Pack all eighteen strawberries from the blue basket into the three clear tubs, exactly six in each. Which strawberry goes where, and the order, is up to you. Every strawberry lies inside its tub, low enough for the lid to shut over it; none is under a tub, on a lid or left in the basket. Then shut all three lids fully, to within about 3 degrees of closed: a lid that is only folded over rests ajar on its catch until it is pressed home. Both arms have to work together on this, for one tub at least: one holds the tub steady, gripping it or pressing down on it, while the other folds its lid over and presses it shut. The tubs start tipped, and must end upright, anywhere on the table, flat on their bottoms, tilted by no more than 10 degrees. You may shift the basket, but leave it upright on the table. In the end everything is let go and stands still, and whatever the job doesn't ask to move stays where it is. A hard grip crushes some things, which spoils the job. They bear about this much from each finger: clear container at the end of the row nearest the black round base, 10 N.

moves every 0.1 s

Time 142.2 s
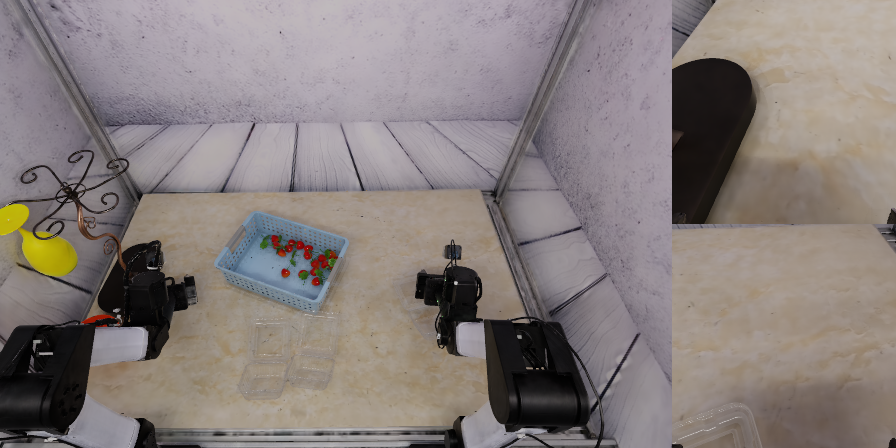C549 R564699384509546588600498491087 L395701381474547584597512523087

R490499493497497497495 L505489501
R480497486494493495495 L511479502500500500495
R473496481491488491494 L517471505499501500492
R472495478489485489500 L517465509499501499494
R474500477487484487493 L516472508496502499495
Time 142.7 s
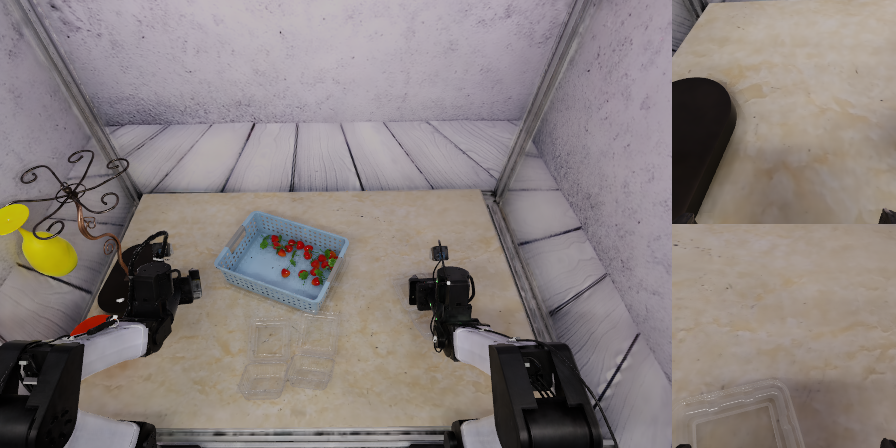C549 R556697379502552586600491503079 L401694382478548585598512518079

R474502477486483486495 L516481504493503498500
R473499479486481486493 L517488503492503498500
R473496480487480486500 L519489503492504498500
R473495479488479487494 L522488504493505498495
R472496478488478487500 L523488505493506497495
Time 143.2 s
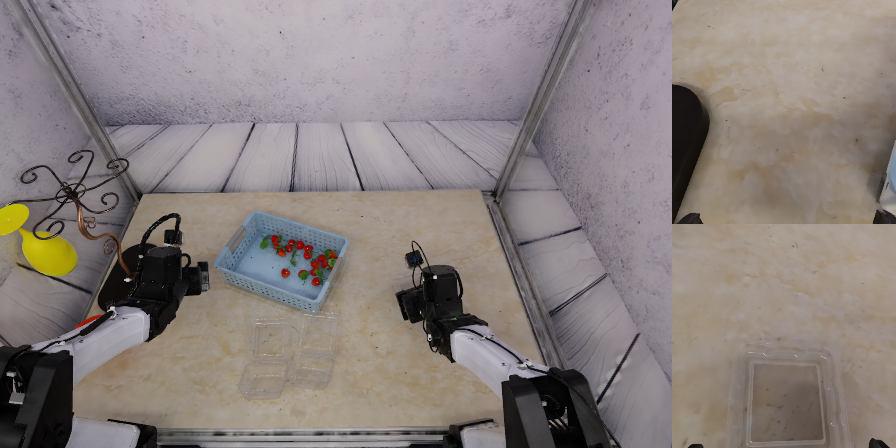C549 R546697372492565576593478528069 L409690383484556581599512511073

R472497477488478487494 L524488506494506497495
R472496478489478488500 L524489506494506497500
R473495478490478488494 L525492506493506498500
R474494478490477489500 L525496506492506498500
R474493478491477489495 L525497506492506498494
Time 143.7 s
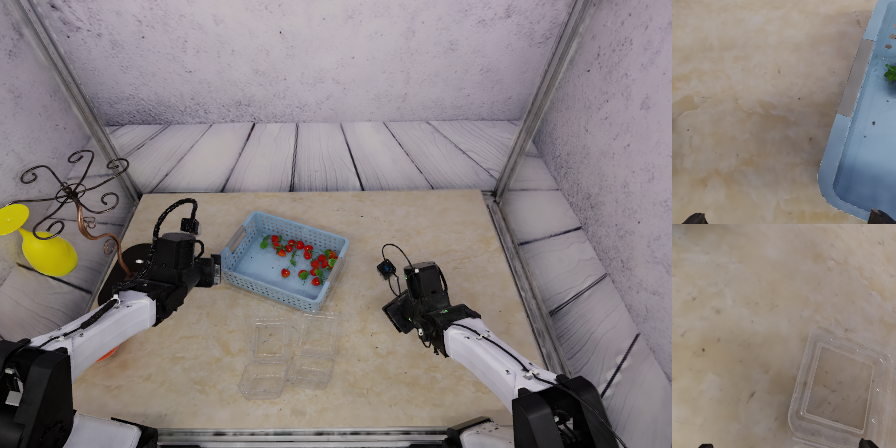C549 R535696364484576563578471555060 L419686385493562578599511500069

R474493478491477489500 L524498506492506498494
R474494477491476489494 L525497506493506498494
R474494477491476489495 L525497506493505498500
R475496477491476490495 L526497506493505498500
R475498476490476490500 L526497506493505498500
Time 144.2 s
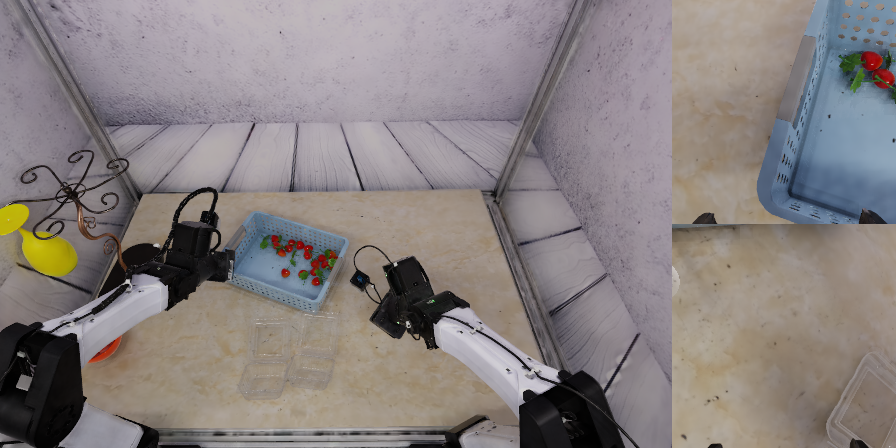C549 R524693358477584550555469578052 L429686387500569573599509491062

R476499476490476490495 L525497507493505498494
R476498476490476490500 L525497506492505498494
R476497476491475490494 L525497506492505498495
R477496476491475490495 L525498505492505498500
R477496475491475490494 L525499505492504499500
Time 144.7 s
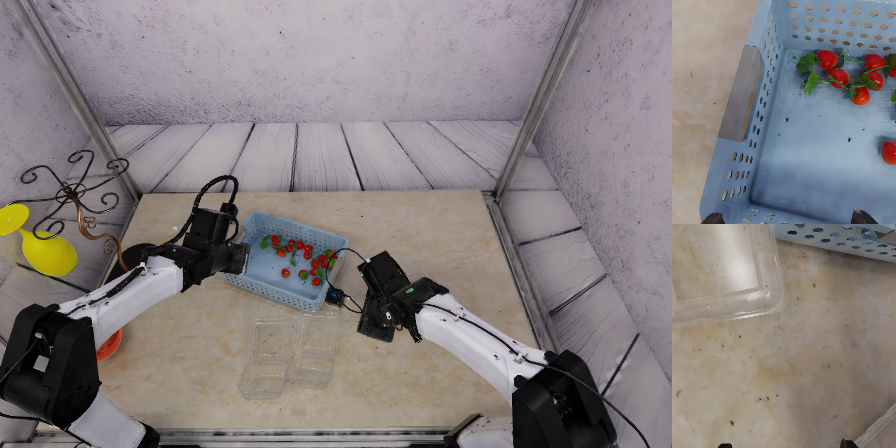C549 R514692351475590535525472592044 L439685390507575566598507482055

R478497475491475491500 L525499505492504499500
R478497474491475491494 L525499505492504499494
R479497474491475491500 L525499504492504499494
R478496474491475491495 L525500504492504499494
R478496474490475491500 L525501504492504499500
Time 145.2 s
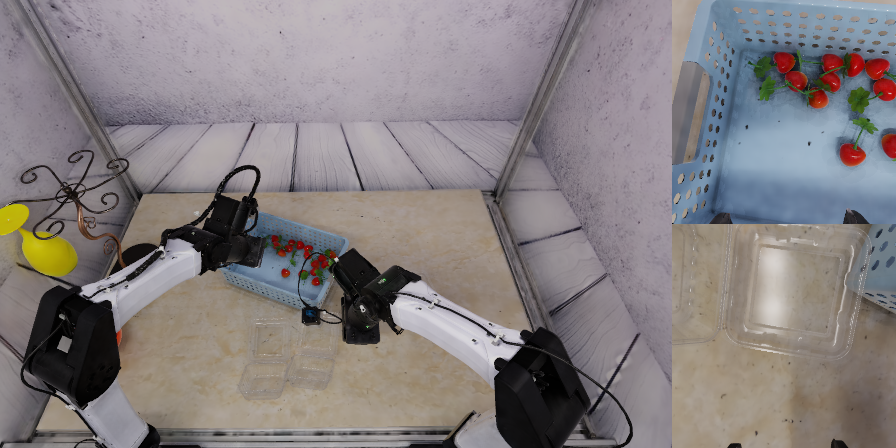C549 R504691345476595520494478597036 L449684392512580559597505475048

R479496473490475491495 L525502503491503500500
R480497472490475491500 L524503503491503500500
R481497471490475491494 L524504503491503500495
R481497471490475490495 L524505502491503500495
R483496472490476491494 L522506502492503500495
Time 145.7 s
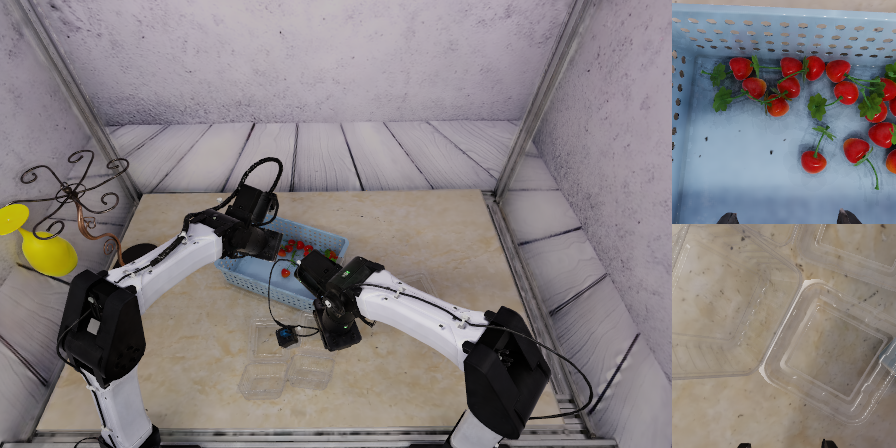C549 R493690338481598507463487592027 L459685394515585551595502469042

R486496474490478491500 L520506502493502500500
R492497476490482492500 L516506501494502500500
R494498478491486493500 L512506501495501500500
R497498480492489494500 L509505501497500500500
R498498481493491495500 L508505501
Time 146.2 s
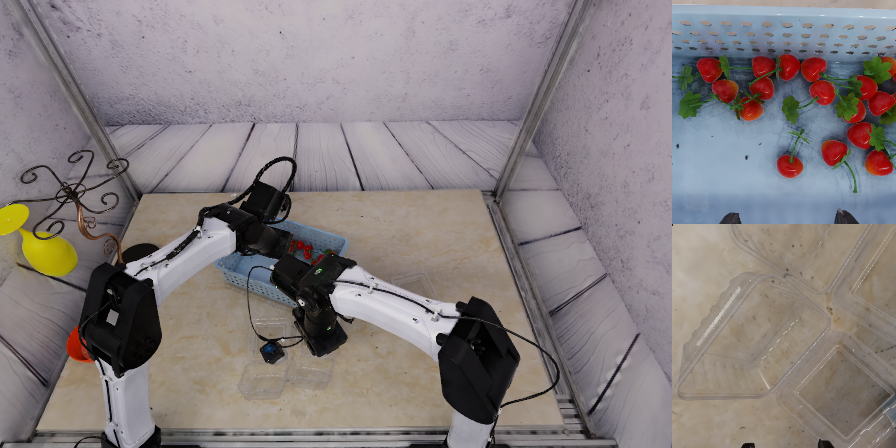C549 R487689333487599498446494584025 L464687394516587546594501466040

R498498483494492496500 L508504502
R498498484494493496500 L508503503
R497498485494494496500 L507503505
R497498485495494496500 L507502505
R499498487495495497500 L505501505
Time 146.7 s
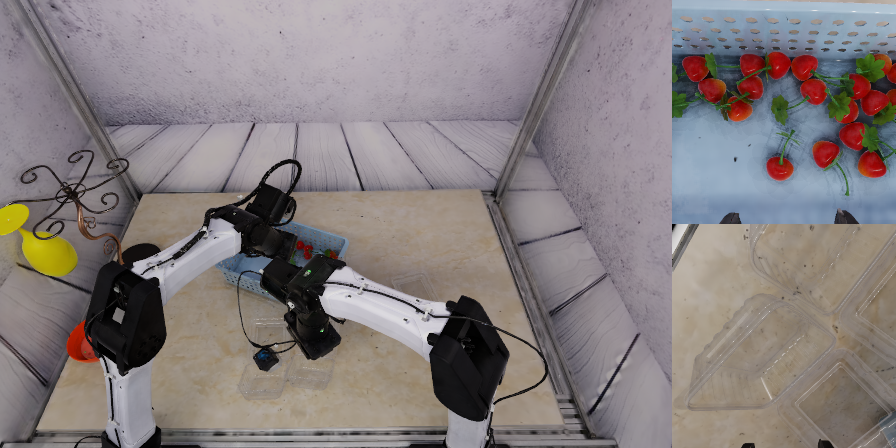C549 R484689331489599496441497580025 L466689394516588545594501465040

R502498488495497497500 L504500504
R504499491495498497500 L502499504
R504499491496498497500 L502498505
R504499491496498497500 L502499505
R504499492496498497500 L502499505
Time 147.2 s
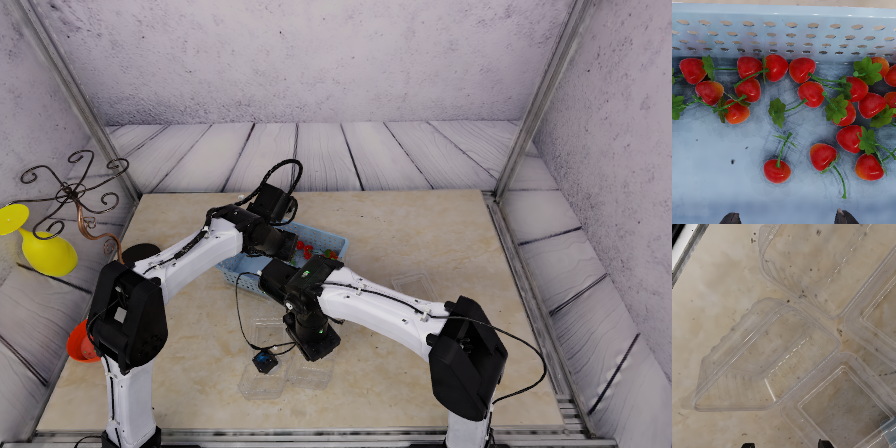C549 R484688330490599495440498580025 L467689395516588545594500466040

R503499492496498498500 L501500503
R502500494497499498500
R501500496
hold
hold
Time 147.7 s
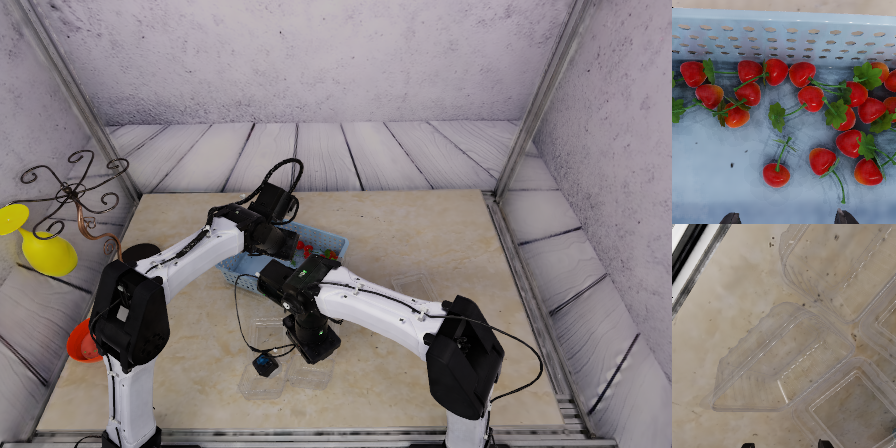C549 R485688328492599491438502579025 L467689395516587546594500467040

hold
hold
hold
R498511498503500497500 L498505499497501501500
R496522495506500493500 L496511498495503503500
R496533494508501492500 L495513497492505504500
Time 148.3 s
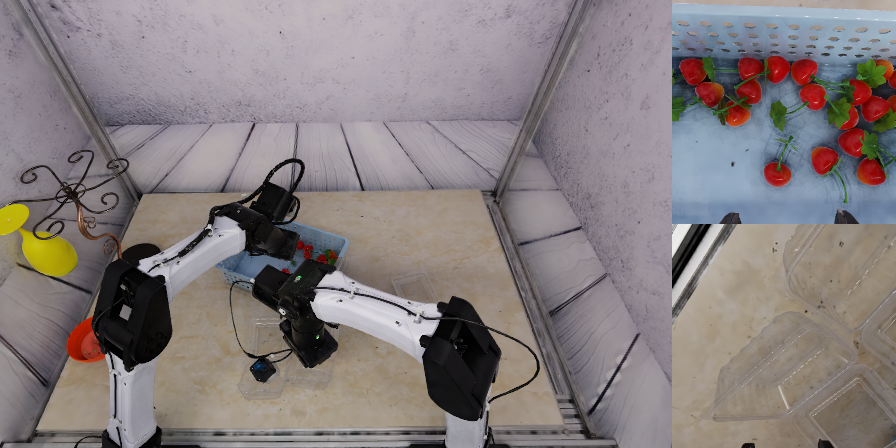C549 R483691326495600493437502577025 L467690395514589544594501466040

R499540497508502491500 L495514495489508505500
R502540503507504494500 L495511494486509505500
R500538508506504498500 L493511493485510505500
R500533508505503500500 L491513490484510505500
R498530506505502501500 L490516487483510505500
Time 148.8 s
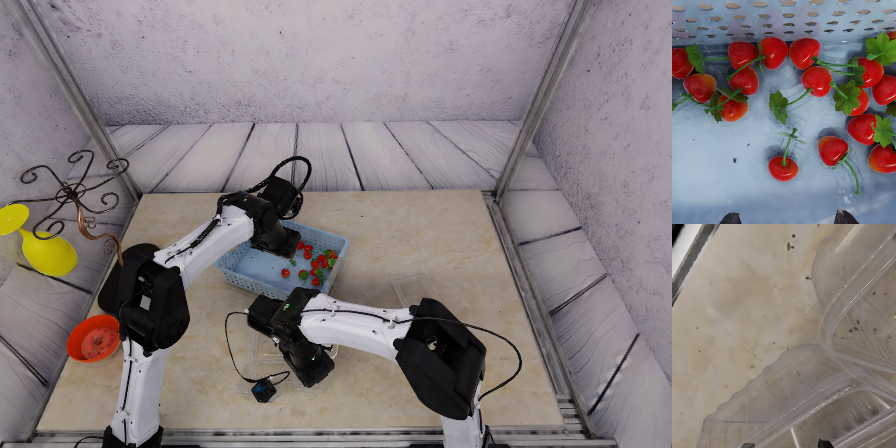C549 R484705324502600496437504578025 L466693396511594531591503459040

R498526505504502501500 L490517486487508504500
R498524503504502501500 L491516487490505502500
R499521500503502500500 L493511488493504501500
R499520498503502500500 L494509491495503500500
R500519497503502500500 L494508492495502500500
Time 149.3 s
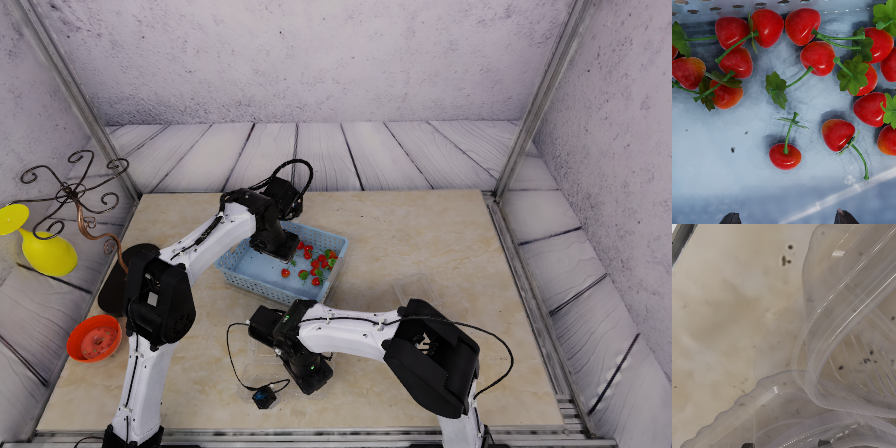C549 R483712323501600497438503578025 L465696395510596525589502455040

R501519496503502500500 L494508492496502500500
R502514498503502500500 L495507493496502500500
R502510500503502499500 L495507493496502500500
R502506503502502499540 L496503496
R503506503502502499540 L497502497
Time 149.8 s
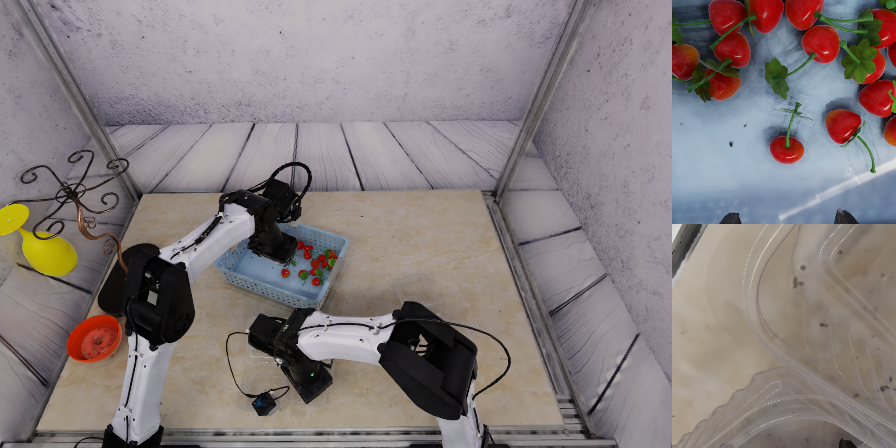C549 R482715321500600498438502578054 L464698393510597521589501454040

R503505503502501499524 L499500497
R503504503 L500499498
R503504502 L501498499
R503503501 L501498500
R502502501 L501497500
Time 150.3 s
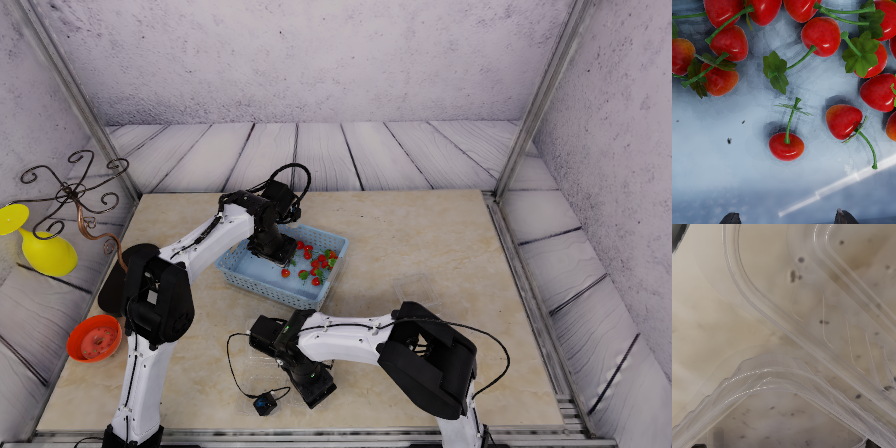C549 R483716322501600499438501579067 L463698393510597520588501453040

L501497500
L501498500
L501498500
L501498500
L501498500
R509500498 L501498500
R517500497 L501498500
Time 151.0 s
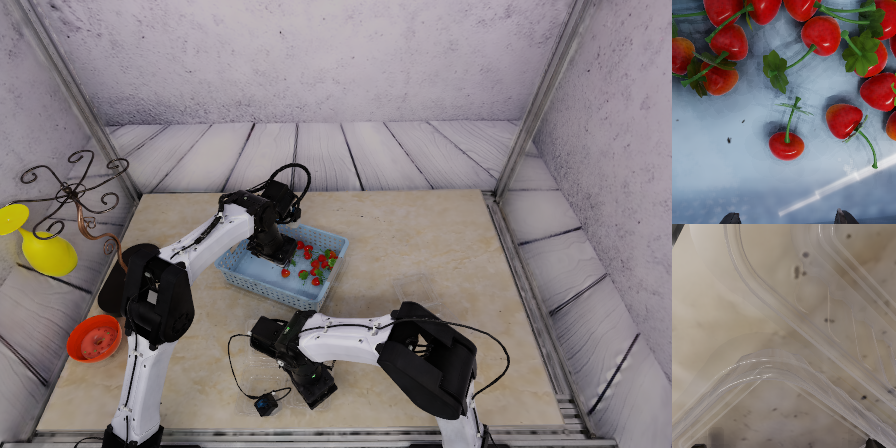C549 R484717322501600499438501579067 L463698393510597520588501453040

R524499496 L500498501
R527495496 L500498501
R524495497 L500498501
R518495498 L501498500
R509495499 L500498500
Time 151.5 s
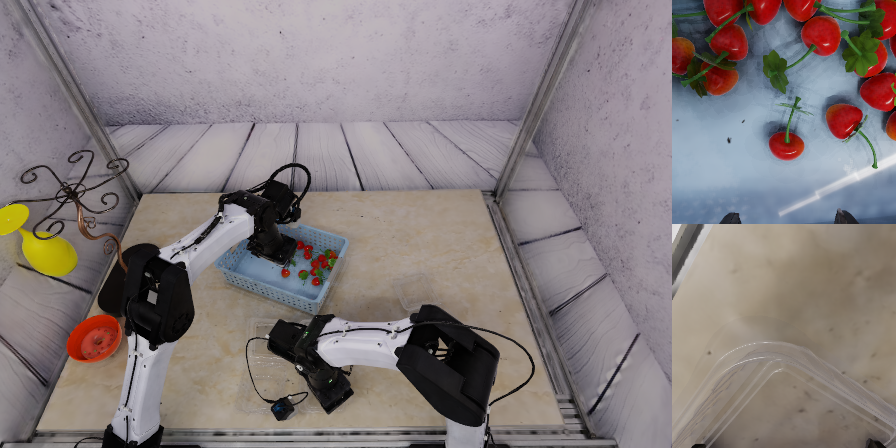C549 R492717320501600499439502579067 L463698393510597520588501453040

R505495500 L500498501
R503482501 L500498501
R503470501 L501498500
R503455501
R500444503
